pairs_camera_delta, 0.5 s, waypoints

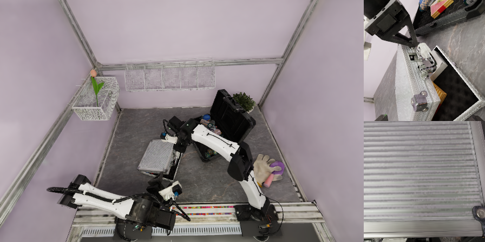R -20 156 844, -23 55 80, 30 -75 59, 15. L -78 281 707, 28 -45 85, 50 82 27, 75. Camera 890, -3 -63 -78

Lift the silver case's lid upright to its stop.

R: position x=-7 y=-13 z=-4 rotation rx=+1.0 ry=-1.9 rz=+3.2 grip=-5 | L: rotation rx=+0.1 ry=+0.0 rz=-0.1 grip=+1
